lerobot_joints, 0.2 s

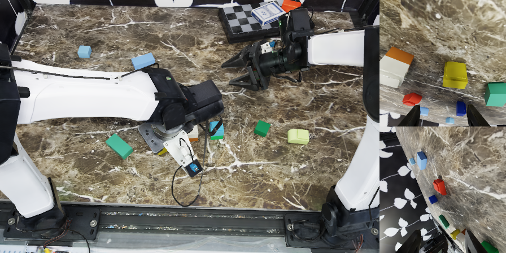R joints 13 107 63 -15 -53 53, 369 -90 96, 15 85 -51, -35 -44 -83, 50. L joints -63 96 65 -55 -24 81, 198 70 76, 36 15 -92, -59 80 -10, 54. Camera -152 -1 689, 52 2 -86, 3 -100 0
{"right_j1.pos": 12.6, "right_j2.pos": 106.8, "right_j3.pos": 62.5, "right_j4.pos": -14.5, "right_j5.pos": -53.4, "right_j6.pos": 52.6, "right_grip.pos": 54, "left_j1.pos": -62.5, "left_j2.pos": 96.4, "left_j3.pos": 64.6, "left_j4.pos": -55.5, "left_j5.pos": -23.6, "left_j6.pos": 80.6, "left_grip.pos": 59}

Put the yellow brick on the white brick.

{"right_j1.pos": 12.2, "right_j2.pos": 106.4, "right_j3.pos": 62.0, "right_j4.pos": -11.3, "right_j5.pos": -57.1, "right_j6.pos": 53.6, "right_grip.pos": 54, "left_j1.pos": -63.8, "left_j2.pos": 99.4, "left_j3.pos": 66.1, "left_j4.pos": -60.3, "left_j5.pos": -24.7, "left_j6.pos": 82.3, "left_grip.pos": 59}
